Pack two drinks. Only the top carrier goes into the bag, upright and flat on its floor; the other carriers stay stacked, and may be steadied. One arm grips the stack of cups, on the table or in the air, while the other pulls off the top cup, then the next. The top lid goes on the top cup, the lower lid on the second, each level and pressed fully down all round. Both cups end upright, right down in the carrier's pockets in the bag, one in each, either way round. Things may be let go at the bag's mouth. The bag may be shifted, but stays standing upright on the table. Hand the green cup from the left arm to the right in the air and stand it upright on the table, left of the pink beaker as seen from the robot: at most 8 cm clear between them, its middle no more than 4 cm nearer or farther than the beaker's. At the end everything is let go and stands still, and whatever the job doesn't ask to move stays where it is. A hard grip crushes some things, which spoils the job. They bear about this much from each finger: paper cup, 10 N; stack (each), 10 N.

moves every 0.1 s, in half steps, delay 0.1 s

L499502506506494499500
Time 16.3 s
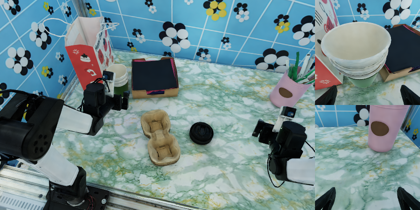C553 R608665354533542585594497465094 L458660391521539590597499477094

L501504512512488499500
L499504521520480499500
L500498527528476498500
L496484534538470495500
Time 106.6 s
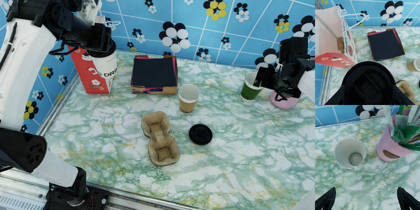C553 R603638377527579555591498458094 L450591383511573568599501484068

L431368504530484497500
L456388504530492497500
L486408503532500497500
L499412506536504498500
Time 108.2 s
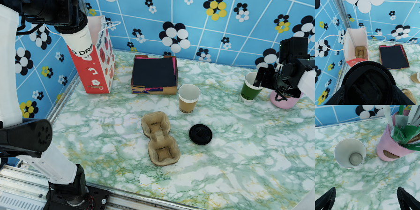C553 R603638377527579555591498458094 L440573382506563577600500492068

L500502510
L500504508
L499506506
L500504502
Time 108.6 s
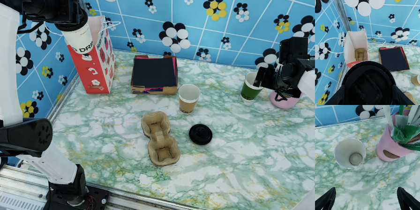C553 R603638377527579555591498458094 L440573383506563578600500492068

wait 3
L495500513502498500500
L491502531504498499500
L480502572508496500500
L469504606512492499500
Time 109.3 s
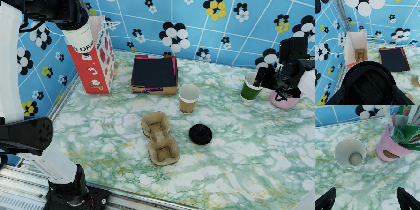C553 R603638377527579555591498458094 L439574386505562578600501493068

L465504631516492498500
L466502637518492498500
L467500635522494499500
L469502632526494498500
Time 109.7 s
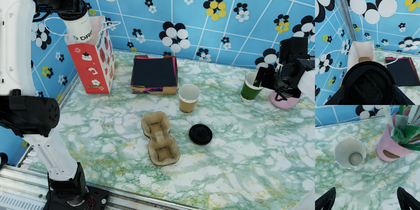C553 R603638377527579555591498458094 L433577408501558582600501498068

L475526621518494498500
L480548618508496498500
L485580606496498499500
L490600597489498498500
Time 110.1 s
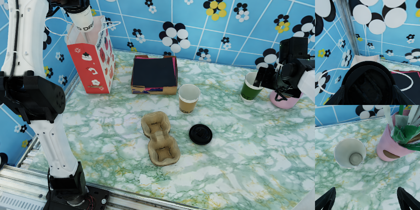C553 R603638377527579555591498458094 L431585426499555584600501500068

L491604578487498499500
L491596568487498499500
L492592555487498499500
L492594547487498499500
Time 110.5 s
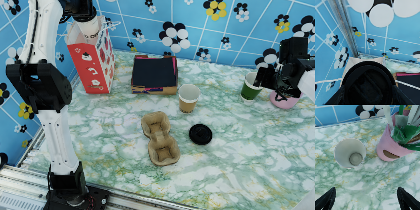C553 R603638377527579555591498458094 L431602437500562579600501500068

L494586536487498499500
L495582530487498499500
L494576528487498499500
L496578526485498499500
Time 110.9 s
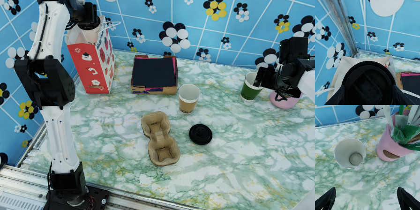C553 R603638377527579555591498458094 L430612442500566575600501500068

L496560517489498498500
L496536509494498499500
L497512503
L496506501
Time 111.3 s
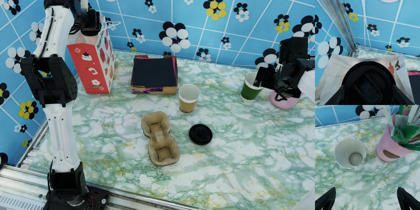C553 R603638377527579555591498458094 L430619444500569573600500500068

L496508501
L496508501
L496508501
L498508500
L496508499
L498508499
L498506499
hold
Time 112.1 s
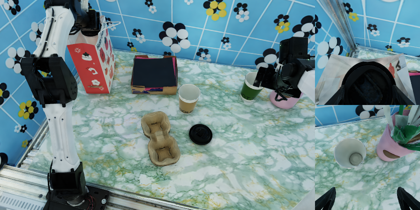C553 R603638377527579555591498458094 L430620444500569572600501500068

hold
hold
L498500500500498500515
L498500500500500500515
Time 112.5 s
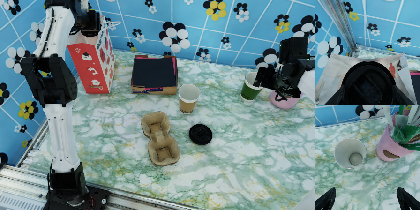C553 R603638377527579555591498458094 L430620444499569572600501500073

L500500500500500500509
hold
hold
hold
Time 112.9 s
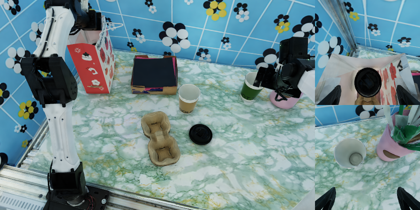C553 R603638377527579555591498458094 L430620444499569572600501500082

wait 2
L501484494502500500500
L499468488506500499500
L503438477510500500500
L506408464514502499500
L530378434514506499500
L552356406512512499500
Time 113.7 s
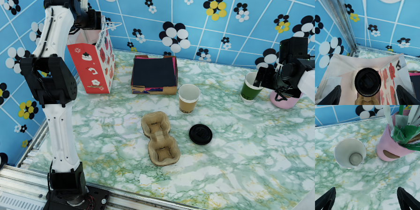C553 R603638377527579555591498458094 L430616442499568573600501500082

L586360382508518500500
L611380368502526500500
L633424363490534502500
L636470362479538505500
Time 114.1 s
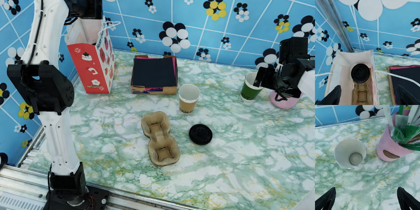C553 R603638377527579555591498458094 L444594427507563578600501491082

L634510369475540508500
L632532371476542510500
L632528369480544511500
L630506371488544509500
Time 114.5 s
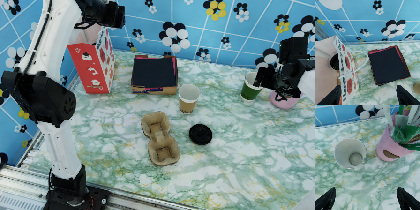C553 R603638377527579555591498458094 L467599409520573566595502470082

L629490374494544508500
L625488373494544508500
L621498374492544508500
L617506376490542510500
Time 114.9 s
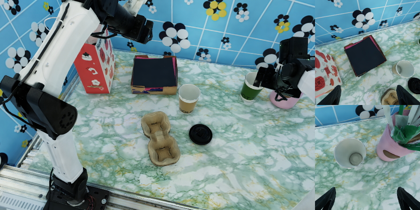C553 R603638377527579555591498458094 L491598391534575557585502447082

L610530380490540510500
L603550384490538510500
L588582400492532510500
L581592416497528505500
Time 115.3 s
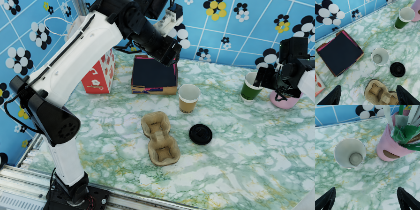C553 R603638377527579555591498458094 L510609373540582541570502428082

L571600434502522500500
L570600449504520493500
L570600457508518490500
L573600461507518488500
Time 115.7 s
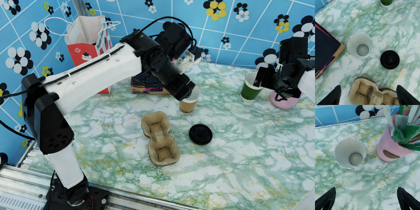C553 R603638377527579555591498458094 L519633362539587531560502420082

L577600460509518486500
L579602461507518486500
L576606464506516488500
L572610467502516491500
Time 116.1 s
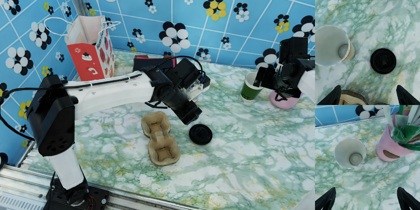C553 R603638377527579555591498458094 L528652354544585528552501415082

L558586474503512493500
L546558479503510493500
L532522488502506491500
L521504491503504493500
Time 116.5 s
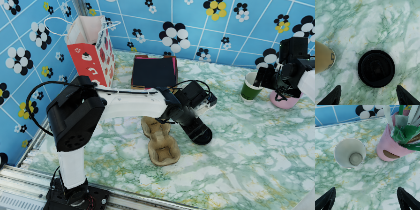C553 R603638377527579555591498458094 L535665352546585526548501412082

L510502491
L504506489
L501508487
L501510485
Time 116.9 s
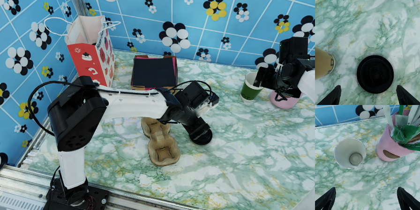C553 R603638377527579555591498458094 L536664352548583528548501412082

L499510486
L500508490
L499504496
hold
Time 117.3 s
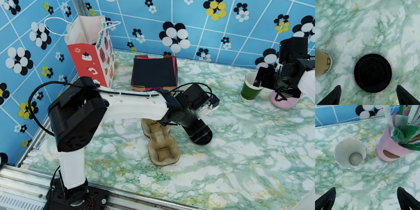C553 R603638377527579555591498458094 L536665351548584527547501412082

hold
L506512499
L516522498
L524532499
L533534499
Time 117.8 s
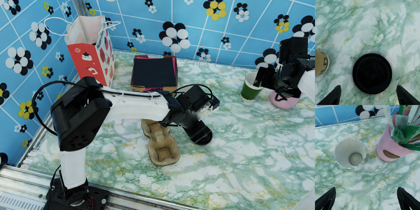C553 R603638377527579555591498458094 L537669350546585525547501412082

L530524503
L525514509503500493500
L519504512504498493500
L515504511504498493500
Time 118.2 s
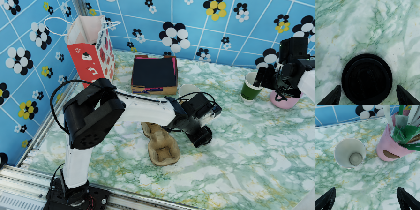C553 R603638377527579555591498458094 L540674349546585524546500411082

L510508510503498495500
L506514507
L503512505
L501506504
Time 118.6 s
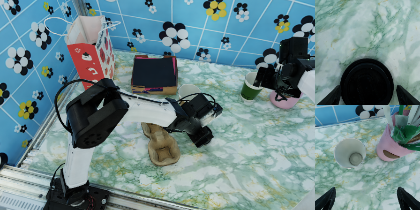C553 R603638377527579555591498458094 L541676350548584525546500411082

L501500504
L501500504
hold
hold
hold
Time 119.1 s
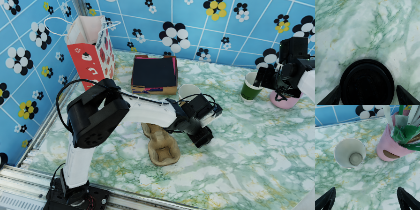C553 R603638377527579555591498458094 L541676350548584525547500411082

hold
hold
L499500502502500500495
L499500502500500500495
L498500500500500500495
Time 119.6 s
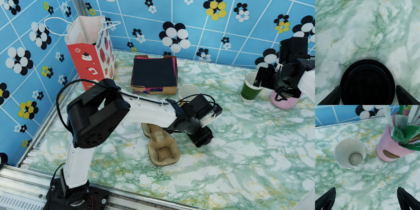C553 R603638377527579555591498458094 L541676350548584526547500412078

L500500500500500500495
L500498500500502500495
L498498500500500500495
L500498500500500500495
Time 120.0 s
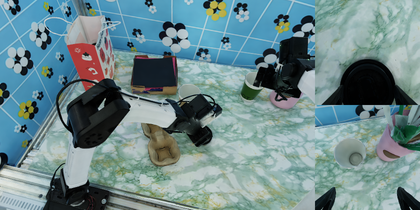C553 R603638377527579555591498458094 L541676350548584526547500412072

L500498500500502500495
L500498500500502500495
L500500500500500500495
L501498498500502500495
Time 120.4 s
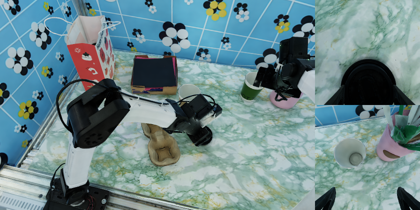C553 R603638377527579555591498458094 L541676350548584526547500412068

L500498500500500500495
L500488500500500500508
L500478500
L500462500
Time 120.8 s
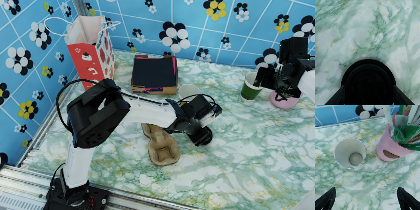C553 R603638377527579555591498458094 L541676350548584526547500412068

L500444500
L502416500
L504388501
L502358508503500493500
